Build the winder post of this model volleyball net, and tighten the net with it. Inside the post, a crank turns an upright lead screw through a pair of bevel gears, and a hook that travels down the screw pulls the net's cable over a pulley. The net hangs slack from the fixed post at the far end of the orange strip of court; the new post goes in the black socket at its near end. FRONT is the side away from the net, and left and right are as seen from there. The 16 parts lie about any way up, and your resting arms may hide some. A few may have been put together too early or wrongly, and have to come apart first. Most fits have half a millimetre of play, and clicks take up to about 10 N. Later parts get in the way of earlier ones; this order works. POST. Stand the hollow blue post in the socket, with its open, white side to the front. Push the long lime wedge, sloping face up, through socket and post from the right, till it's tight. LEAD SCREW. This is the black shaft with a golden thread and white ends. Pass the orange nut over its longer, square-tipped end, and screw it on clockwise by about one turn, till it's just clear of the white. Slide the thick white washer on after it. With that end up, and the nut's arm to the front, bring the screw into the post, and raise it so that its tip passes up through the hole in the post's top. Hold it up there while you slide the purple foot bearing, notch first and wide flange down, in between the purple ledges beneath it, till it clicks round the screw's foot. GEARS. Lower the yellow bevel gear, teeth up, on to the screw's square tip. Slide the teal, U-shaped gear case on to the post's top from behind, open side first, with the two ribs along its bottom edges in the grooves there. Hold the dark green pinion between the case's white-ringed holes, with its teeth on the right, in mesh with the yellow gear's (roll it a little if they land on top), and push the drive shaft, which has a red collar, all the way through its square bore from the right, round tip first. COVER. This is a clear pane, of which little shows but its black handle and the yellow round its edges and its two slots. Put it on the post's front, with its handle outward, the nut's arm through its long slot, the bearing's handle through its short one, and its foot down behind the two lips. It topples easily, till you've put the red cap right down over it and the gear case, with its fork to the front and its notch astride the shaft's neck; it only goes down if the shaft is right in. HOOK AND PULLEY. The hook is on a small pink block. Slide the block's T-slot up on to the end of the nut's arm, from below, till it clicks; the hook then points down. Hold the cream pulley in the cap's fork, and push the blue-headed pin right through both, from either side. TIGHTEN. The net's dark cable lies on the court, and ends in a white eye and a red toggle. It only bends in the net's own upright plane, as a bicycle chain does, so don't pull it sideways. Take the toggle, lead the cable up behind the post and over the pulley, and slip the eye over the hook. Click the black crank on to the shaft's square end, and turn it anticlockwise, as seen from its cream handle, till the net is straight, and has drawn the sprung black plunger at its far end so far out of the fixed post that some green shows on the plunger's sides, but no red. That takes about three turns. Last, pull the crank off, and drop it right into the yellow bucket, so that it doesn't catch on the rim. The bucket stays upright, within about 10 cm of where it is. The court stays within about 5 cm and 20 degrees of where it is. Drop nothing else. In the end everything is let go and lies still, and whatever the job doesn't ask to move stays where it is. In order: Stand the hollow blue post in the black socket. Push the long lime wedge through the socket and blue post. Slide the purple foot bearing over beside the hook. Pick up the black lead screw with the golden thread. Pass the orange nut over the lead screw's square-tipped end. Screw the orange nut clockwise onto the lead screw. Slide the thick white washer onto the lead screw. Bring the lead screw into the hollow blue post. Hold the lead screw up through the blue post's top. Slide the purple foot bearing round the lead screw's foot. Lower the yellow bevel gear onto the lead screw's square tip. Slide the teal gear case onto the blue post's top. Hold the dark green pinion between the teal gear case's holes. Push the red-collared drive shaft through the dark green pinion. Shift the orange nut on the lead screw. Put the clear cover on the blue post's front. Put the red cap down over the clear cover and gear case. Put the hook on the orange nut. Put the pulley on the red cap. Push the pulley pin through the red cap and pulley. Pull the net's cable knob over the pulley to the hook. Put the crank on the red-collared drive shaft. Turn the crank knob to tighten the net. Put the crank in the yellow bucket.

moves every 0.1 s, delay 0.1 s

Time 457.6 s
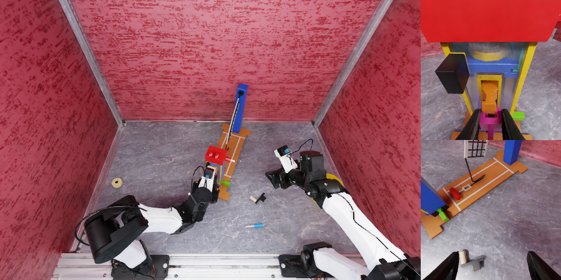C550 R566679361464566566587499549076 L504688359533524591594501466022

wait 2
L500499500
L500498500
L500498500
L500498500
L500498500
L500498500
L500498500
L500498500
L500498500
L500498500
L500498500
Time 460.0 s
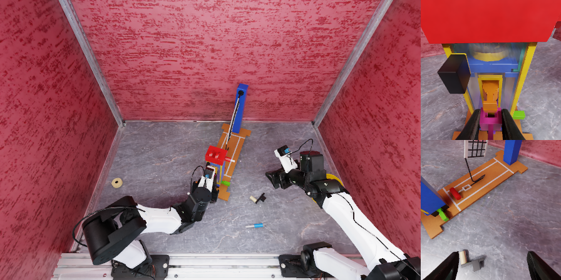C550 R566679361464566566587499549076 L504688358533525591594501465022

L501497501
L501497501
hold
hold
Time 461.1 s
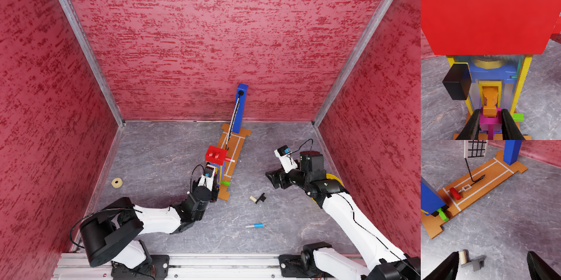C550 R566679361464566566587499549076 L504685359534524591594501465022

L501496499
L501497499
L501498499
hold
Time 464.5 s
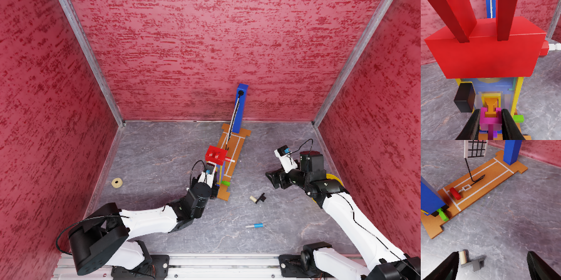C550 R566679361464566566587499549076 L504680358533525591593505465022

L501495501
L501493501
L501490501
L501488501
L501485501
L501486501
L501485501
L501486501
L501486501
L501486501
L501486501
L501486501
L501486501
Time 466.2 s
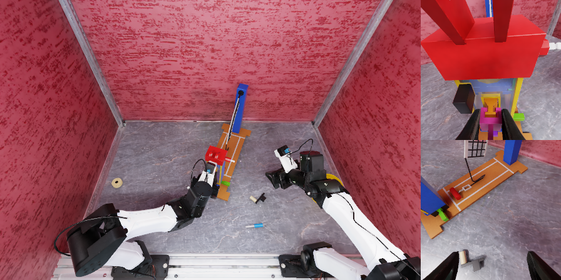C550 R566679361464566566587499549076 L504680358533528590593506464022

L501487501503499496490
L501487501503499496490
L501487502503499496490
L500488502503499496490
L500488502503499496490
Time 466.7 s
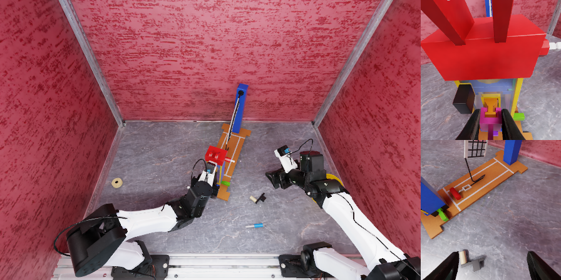C550 R566679361464566566587499549076 L504680358533528590593507464022

L501488502503499495490
L501488502503499495490
L501488502503499495490
L501488502503499495490
L501488502503499495490
L501492502503499495490
L501496502503499495490
L501499502504499495490
L501502502504499495490
L501503502504499495490
L500506502503499495490
L500509502503499495490
L500511502503499495490
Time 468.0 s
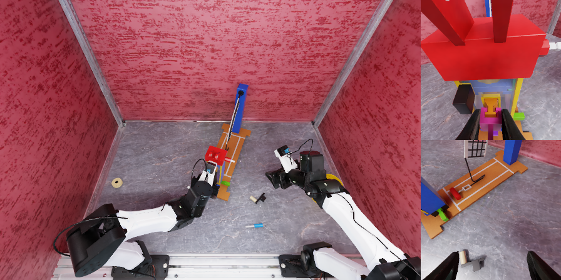C550 R566679361464566566587499549076 L504680358533528590593507464022

L501511502503499496490
L501511502503499496490
L501511502502499497490
L500511502502499497490
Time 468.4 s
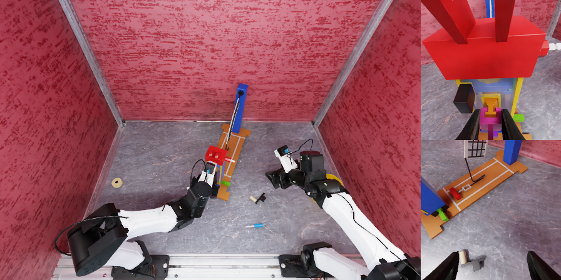C550 R566679361464566566587499549076 L504680358533527591593506464022

L501511502502499497490
L501511502502499497490
L501510501
L501509501
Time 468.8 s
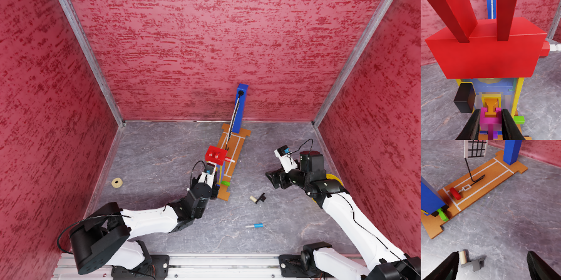C550 R566679361464566566587499549076 L504680358532524592594505466022

L501509500
L501509500
L501508500
L501508500
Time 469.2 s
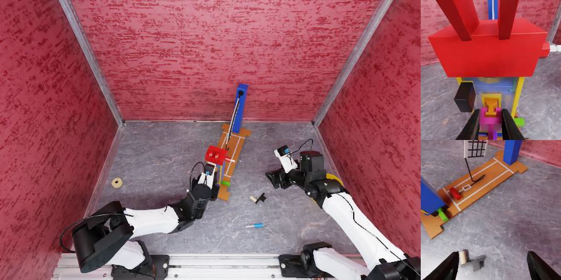C550 R566679361464566566587499549076 L504681359532522592594504466022

L501508500
L501508500
L501508500
L501508500
L501508500
L501509500
L501508500
L501508500
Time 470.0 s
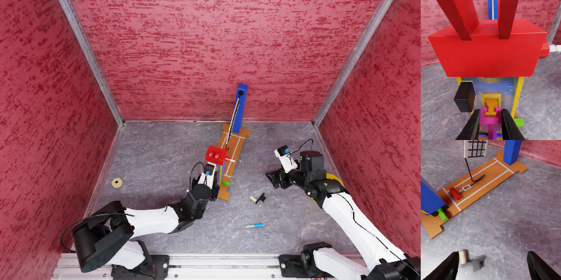C550 R566679361464566566587499549076 L504681359532522592594503466022

L501508500
L500504500499501501514
L500500500500500500512
L500500500500500501511
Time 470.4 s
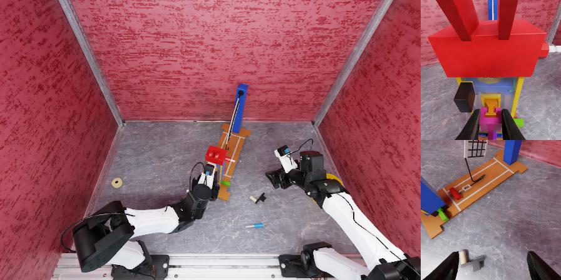C550 R566679361464566566587499549076 L505678359533518593594501466028

L496519497495500508500
L493538488489502515500
L491541483488502516500
L491542483488502516500
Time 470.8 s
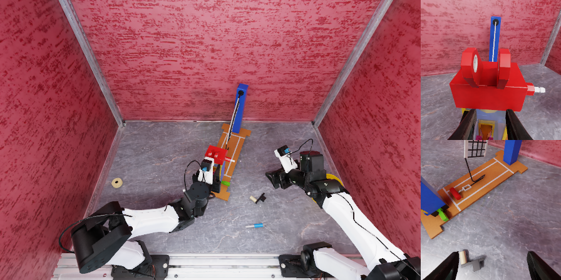C550 R566679361464566566587499549076 L504666360532505595595492469033

L492551482486502519500
L495562481484504522500
L495566480483505523500
L494568481483505524500
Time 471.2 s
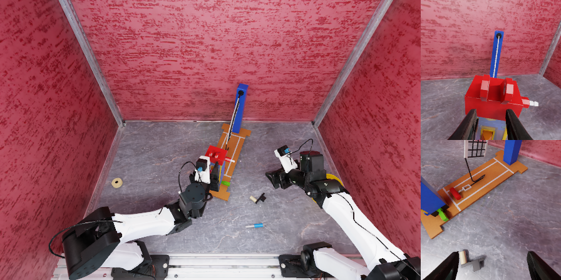C550 R566679361464566566587499549076 L503661358530501595595488470033

L495569481483505525500
L497571484483505526500
L498571487483505526500
L497571486483505526500
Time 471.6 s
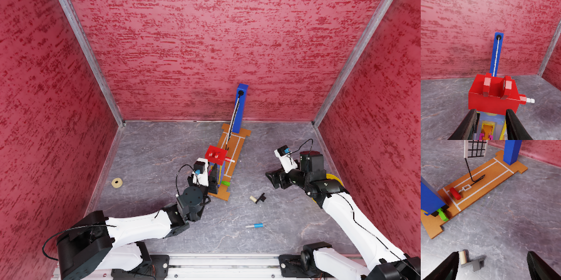C550 R566679361464566566587499549076 L502661355530500595594487470033

L497570485483505526500
L498570485483505526500
L498570488483505525500
L499571490483505526500
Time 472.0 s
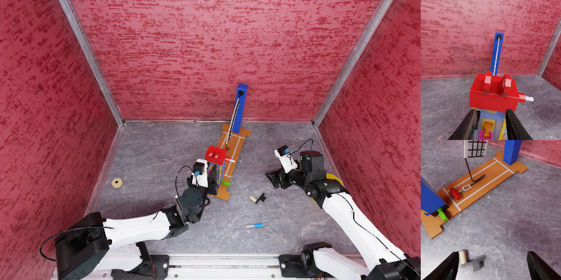C550 R566679361464566566587499549076 L501660354530500595595487470033

L499571490483505526500
L499570490483505526500
L499566491484505525500
L499555493486504522500
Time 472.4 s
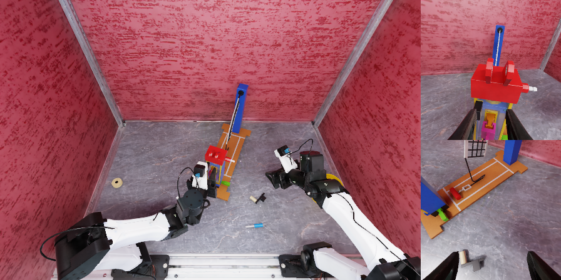C550 R566679361464566566587499549076 L501667353531507595595491470033

L500544494489503518500
L499536496491502516500
L498530497492501514500
L496524498494500511500
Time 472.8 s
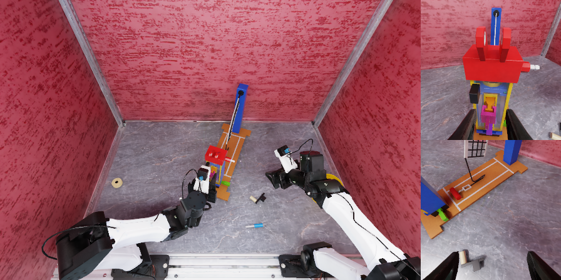C550 R566679361464566566587499549076 L502673352533514593594496467033

L495518499495500509500
L496514499496500507500
L497510499497500505500
L498505499499500503500
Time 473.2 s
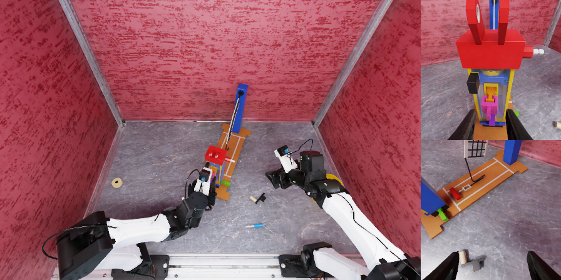C550 R566679361464566566587499549076 L501678351533521592594502466033

L498501500
hold
L499498501
L500497500
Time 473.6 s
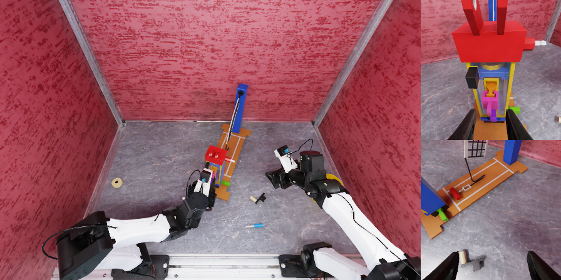C550 R566679361464566566587499549076 L501679351532522592594503466033

L500497500
L500497500
L500497500
L500497500
L500497501
L500497501
R500505491500494499463 L486501499499498502536
R499511483500487499463 L472506496497496505536
R499512482500486499479 L470508497496496505520
R496512479500483499500 L466514498494496508500
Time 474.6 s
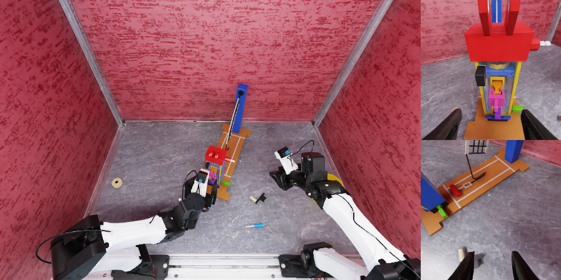C550 R568682359462567564585498553039 L495677350530521593595503468068

R493511477500481499500 L463522498492496510500
R493513474499480499500 L457526496491496512500
R493514472499479499500 L456526497490496512500
R493515471499478500500 L456527499489497512500
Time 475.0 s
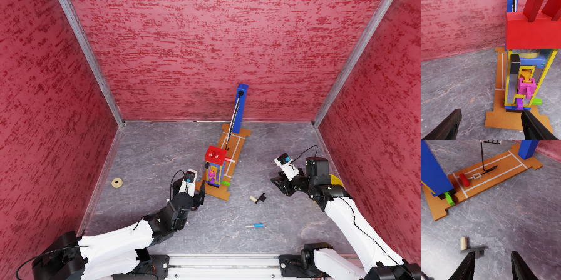C550 R567685355455567559577496563039 L484680350524526593596506473068

R493515470498478500500 L457529500488497512500
R492515470498477500500 L458531499488498512500
R491514469498477501500 L460530499487499511500
R491516469498477501500 L461530499487500510500
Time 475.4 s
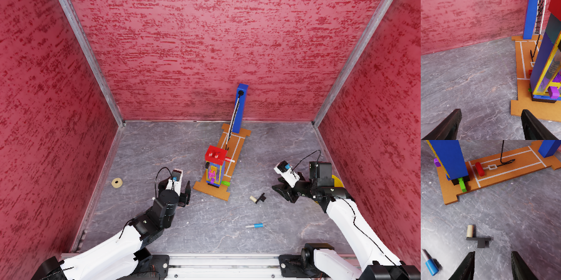C550 R568688349447568550565494576039 L469685351515534593597512480068

R492518468497477501500 L462528500487501508500
R492518467496477501500 L464528499488502506500
R492517467496478502500 L465527499488502505500
R492513472496483503500 L481521497491504503500
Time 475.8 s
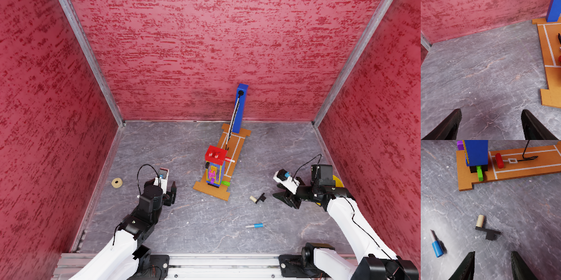C550 R568693343440570538548493588039 L451691353505544590598516487068

R492512472497483503500 L483519498491505502500
R492512471496483503500 L479519500492505500500
R493514468496481503500 L466520502491502500500
R493511473495485503500 L480516500493503499500
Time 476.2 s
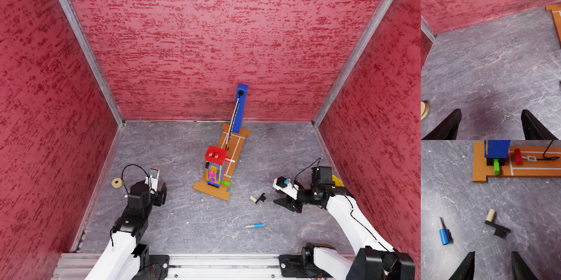C550 R567696339437571531536492593039 L442694353503549587598517488068

R492510471495485504500 L485516501494505498500
R492510470495484504500 L481513503496505497500
R493512467495482504500 L468514505497502497500
R493509471494486504500 L480508505499503497500
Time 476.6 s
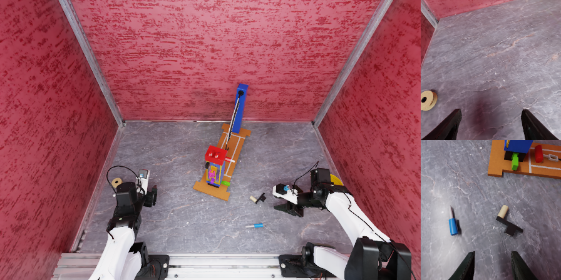C550 R567701333434573520521492597039 L430701353500557582599514491068

R493508470495486504500 L483505507501505497500
R492508469495485504500 L478501510503504497500
R493511466494483504500 L466504511503501496500
R493507470493487504500 L477499511504503498500
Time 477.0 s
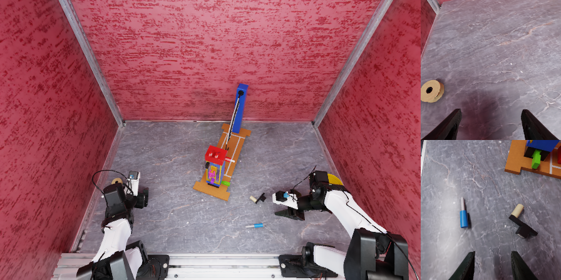C550 R567704329433573511507491599039 L421709352501562579599508493068

R489510471493488504500 L477493514507503498500
R485514471493488504500 L471491516509503498500
R482520469493487503500 L461497516507500497500
R485514476494490503500 L473496514506501498500
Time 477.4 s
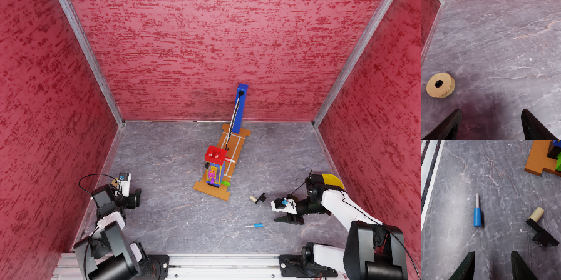C550 R565708324432573503497493600039 L413711353501560580600504495068

R488509485496495503500 L475495514508502499500
R489506491497498503500 L473495513508502499500
R488507490495499503500 L468499512507500498500
R489506489494500503500 L473498512507500498500
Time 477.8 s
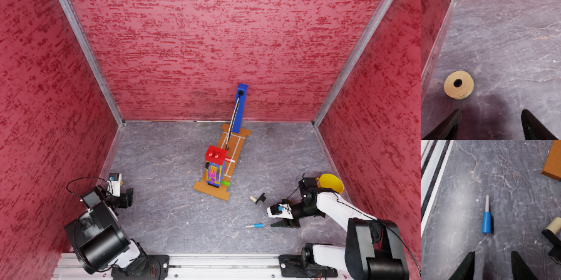C550 R562712321432573498489492599039 L404714355501558581600501498068

R491504490494501503500 L481495511507501499500
R493502490494501503500 L484495509506501499500
R495500490493501503500 L486496508506501499500
R495498489493501503500 L486497508505501498500
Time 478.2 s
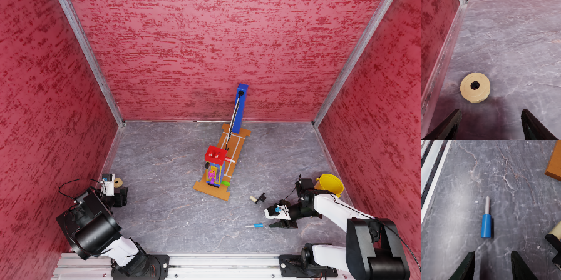C550 R560713322432573499489491599039 L398715356500555584600500500068

R496498488492501503500 L488498507504501498500
R496498488493501503500 L489498507504501498500
R496498488493501503500 L489498506504501499500
R496499489494500503500 L489499505504501498500
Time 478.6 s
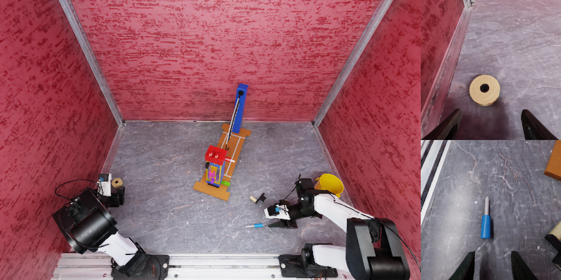C550 R560714321432573498490493599039 L394715357499553585600500501068

R497498492495500502500 L491499505503501498500
R498499495497500501500 L494497505503501498500
R499499498 L497497505502502499500
L498498504502502498500
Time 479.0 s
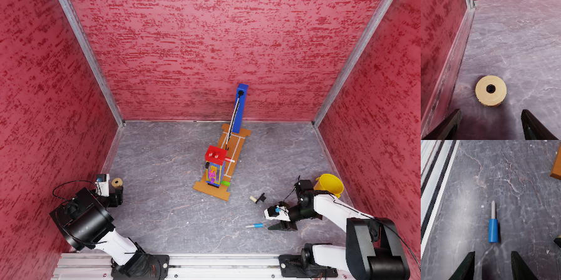C550 R559713319430571495490497599039 L392715358499552586600499502068

L498498504
L498498504
L498499503
hold
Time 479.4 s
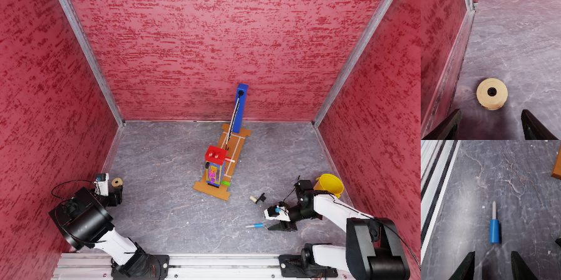C550 R559713319430571495490498599039 L392715359500550587600499501068

hold
hold
hold
hold
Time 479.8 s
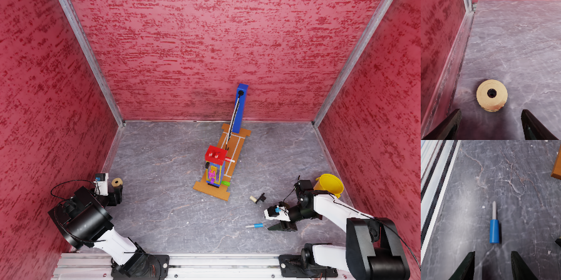C550 R559713319430571494490498599039 L392715359501550587600498500068

hold
L502503504499492499500
L504505509499486499500
L503508512499479499500
L501509513500477499500
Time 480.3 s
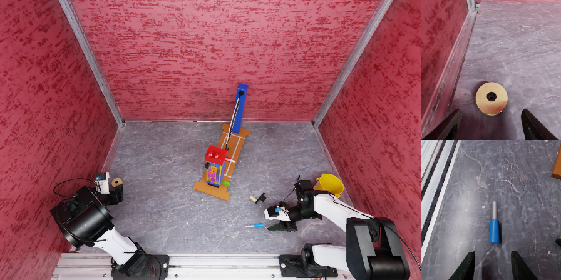C550 R559713319430571494490498599039 L394716361497551586600497506068

L492505509500478500500
L486502507501482502500
L486500505502486502500
L489502505501490502500
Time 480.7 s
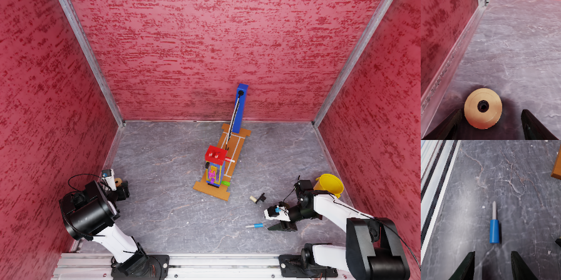C550 R559713319430571494490498599039 L393718364485552584598496520068

L493502506501493502500
L493499508502495502500
L492498510502496503500
L493497508502496503500
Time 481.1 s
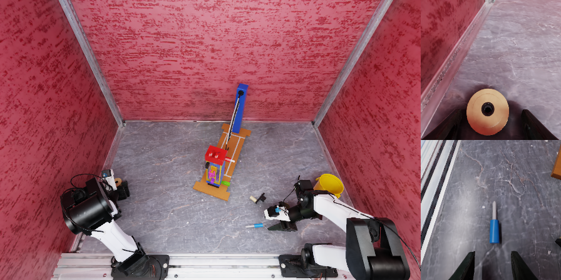C550 R559713319430571494490498599039 L393720366482552583597496524068

L495497505502497503500
L497497503501497502500
L497496502501497502500
L497497502501497502500
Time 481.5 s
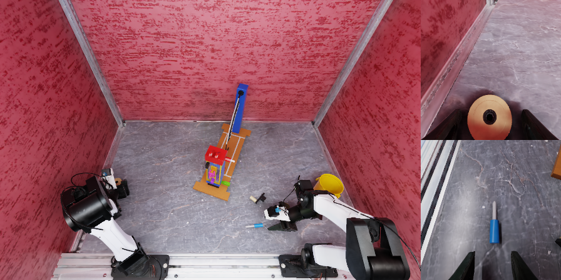C550 R559713319430571494490498599039 L392720367482552583597496524068

L497497502501497502500
L497497501501498502500
L498497500
L499499500
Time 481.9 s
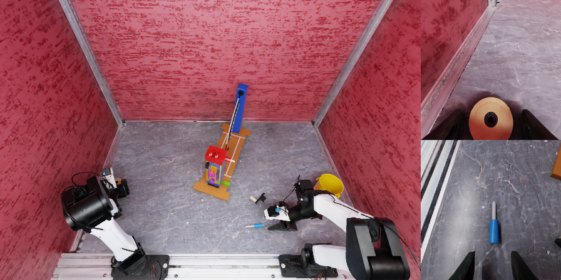C550 R559713319430571495490498599039 L391720367479551583597497526068

hold
hold
hold
L501500499500500500460
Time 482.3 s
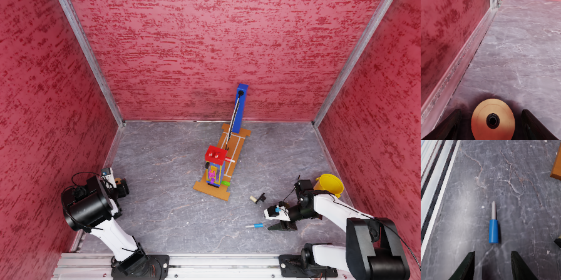C550 R559713319430571495490498599039 L391720368478551583596498526068

L501500499500500500460
L501501499500500500460
L501501499500500499460
L501501499500500499460
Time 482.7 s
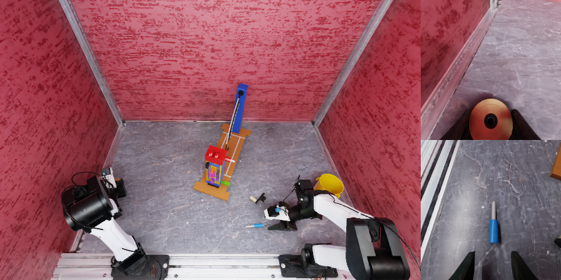C550 R559713319430571495490498599039 L391719368478551583596498526044

L501501499500500499460
hold
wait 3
R495507500500501498500
R490512500500502497500
